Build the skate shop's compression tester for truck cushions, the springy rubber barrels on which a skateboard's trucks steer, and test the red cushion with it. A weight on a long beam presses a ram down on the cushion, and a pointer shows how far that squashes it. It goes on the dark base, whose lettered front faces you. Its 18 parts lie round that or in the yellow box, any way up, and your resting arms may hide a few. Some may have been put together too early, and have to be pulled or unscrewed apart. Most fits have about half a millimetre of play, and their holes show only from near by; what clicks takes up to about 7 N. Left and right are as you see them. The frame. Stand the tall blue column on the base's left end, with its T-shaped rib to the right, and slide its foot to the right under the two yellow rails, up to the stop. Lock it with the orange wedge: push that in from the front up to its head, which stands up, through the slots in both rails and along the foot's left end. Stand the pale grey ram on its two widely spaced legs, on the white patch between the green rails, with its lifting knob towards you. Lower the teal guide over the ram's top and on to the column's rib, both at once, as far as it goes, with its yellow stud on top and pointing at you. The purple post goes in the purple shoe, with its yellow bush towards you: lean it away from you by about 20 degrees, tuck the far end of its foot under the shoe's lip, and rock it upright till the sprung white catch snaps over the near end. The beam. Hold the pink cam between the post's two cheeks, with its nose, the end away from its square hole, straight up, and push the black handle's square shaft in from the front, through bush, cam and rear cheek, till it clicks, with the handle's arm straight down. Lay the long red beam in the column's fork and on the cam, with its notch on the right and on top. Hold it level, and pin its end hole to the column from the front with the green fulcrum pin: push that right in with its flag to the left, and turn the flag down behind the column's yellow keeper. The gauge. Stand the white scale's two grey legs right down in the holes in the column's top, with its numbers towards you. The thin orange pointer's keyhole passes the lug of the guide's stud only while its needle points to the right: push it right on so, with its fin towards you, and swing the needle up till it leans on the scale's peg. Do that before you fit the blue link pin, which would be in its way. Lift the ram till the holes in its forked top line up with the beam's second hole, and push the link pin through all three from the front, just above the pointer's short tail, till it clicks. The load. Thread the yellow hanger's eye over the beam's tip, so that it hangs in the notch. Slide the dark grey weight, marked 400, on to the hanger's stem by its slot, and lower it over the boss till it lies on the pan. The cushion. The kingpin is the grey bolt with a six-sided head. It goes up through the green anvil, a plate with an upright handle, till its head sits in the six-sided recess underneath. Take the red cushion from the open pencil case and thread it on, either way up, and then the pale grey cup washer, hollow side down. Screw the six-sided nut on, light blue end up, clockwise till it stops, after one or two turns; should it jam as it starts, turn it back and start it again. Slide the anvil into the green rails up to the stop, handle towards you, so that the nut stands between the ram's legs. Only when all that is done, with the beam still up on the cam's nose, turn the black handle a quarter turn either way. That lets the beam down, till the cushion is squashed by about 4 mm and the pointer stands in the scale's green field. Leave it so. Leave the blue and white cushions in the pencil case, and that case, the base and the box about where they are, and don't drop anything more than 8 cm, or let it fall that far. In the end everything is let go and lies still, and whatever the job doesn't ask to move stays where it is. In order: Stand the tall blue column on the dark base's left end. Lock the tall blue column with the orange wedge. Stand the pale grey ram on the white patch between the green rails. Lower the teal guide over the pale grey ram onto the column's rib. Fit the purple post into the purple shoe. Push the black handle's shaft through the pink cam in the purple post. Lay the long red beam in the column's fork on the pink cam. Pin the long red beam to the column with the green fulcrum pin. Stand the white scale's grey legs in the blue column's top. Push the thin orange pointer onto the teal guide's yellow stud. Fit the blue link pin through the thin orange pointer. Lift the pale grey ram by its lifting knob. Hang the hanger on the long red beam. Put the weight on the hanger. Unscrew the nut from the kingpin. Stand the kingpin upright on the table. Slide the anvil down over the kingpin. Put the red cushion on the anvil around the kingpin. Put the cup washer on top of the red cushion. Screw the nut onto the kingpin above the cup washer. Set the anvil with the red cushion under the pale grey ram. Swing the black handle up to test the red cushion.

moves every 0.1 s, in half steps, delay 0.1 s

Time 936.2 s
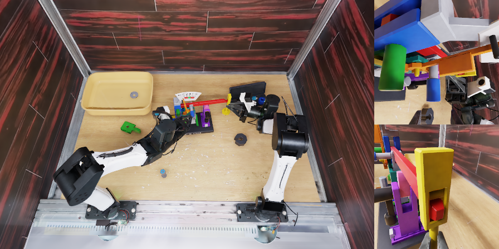C562 R543717390407505536536496593008 L500704366556533576546411504030

R507496499
R508496500
R511494500
R514494501
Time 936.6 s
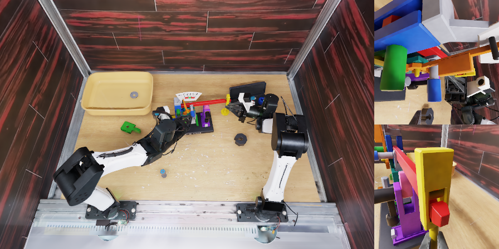C562 R542718390406505535535496594008 L500704366556533576546411504030

R513494502
R508494500
R508498500
R507498499
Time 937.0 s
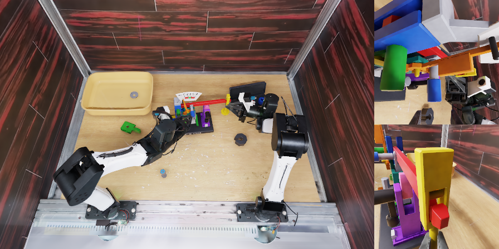C562 R542717390406505535535496594008 L500704366556533576546411504030

R506500500
hold
hold
hold
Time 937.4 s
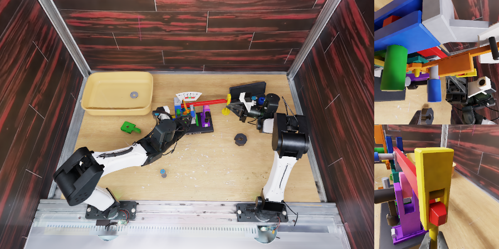C562 R543717390406505535535496594008 L500704366556533576546411504030

hold
R499500501
R497500500
R496500501500502497500
R494500500
R493500501
R493502501
R494504503
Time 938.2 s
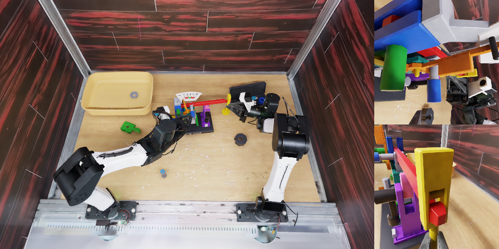C562 R543717390406505535535496594008 L500704366556533576546411504030

R494504503
R494504503
R494502503
R497502503
hold
